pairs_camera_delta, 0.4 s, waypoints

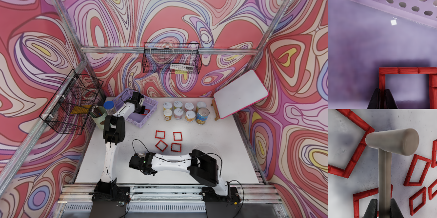R -56 313 833, 8 15 99, 30 -94 12, 12. L -188 16 1108, 9 19 98, 98 18 -13, 7. Camera 896, 1 -63 -78

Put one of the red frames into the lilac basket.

R: position x=-1 y=-1 z=+2 rotation rx=-0.2 ry=-0.2 rz=+0.1 grip=-12 | L: position x=+1 y=-2 z=-1 rotation rx=+0.4 ry=+0.2 rz=+0.0 grip=+16
